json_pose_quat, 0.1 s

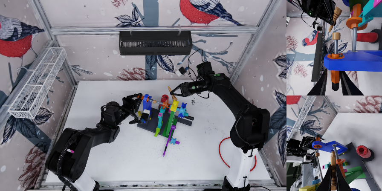R 432 -85 240, 13 87 -48, 59 -46 -66, 10. L 409 85 234, 75 -66 2, 1 -1 -100, 30. Camera -126 71 876, 65 0 -76, -1 -100 0
{"right": {"position": [0.432, -0.085, 0.240], "rotation": [0.462, -0.828, -0.238, -0.212], "gripper": 0.010}, "left": {"position": [0.409, 0.085, 0.234], "rotation": [0.294, -0.290, 0.639, -0.649], "gripper": 0.030}}

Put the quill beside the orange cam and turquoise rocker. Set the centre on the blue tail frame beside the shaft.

{"right": {"rotation": [0.462, -0.827, -0.239, -0.212], "gripper": 0.005}, "left": {"position": [0.408, 0.088, 0.229], "rotation": [0.227, -0.293, 0.678, -0.635]}}
